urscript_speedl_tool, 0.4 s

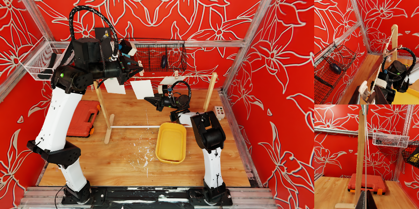R -58 582 526, -97 -22 3, 5 -12 99, 1. L -72 356 482, 84 26 48, 41 27 -87, 21. Camera 871, 0 77 64, 100 1 0

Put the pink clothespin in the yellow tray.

speedl(in_tool([0.003, -0.013, 0.000, -0.03, -0.02, 0.06]), a=5) # right
rq_move(255) # right
speedl(in_tool([0.003, 0.017, -0.010, 0.00, -0.03, 0.00]), a=5) # left
rq_move(228) # left
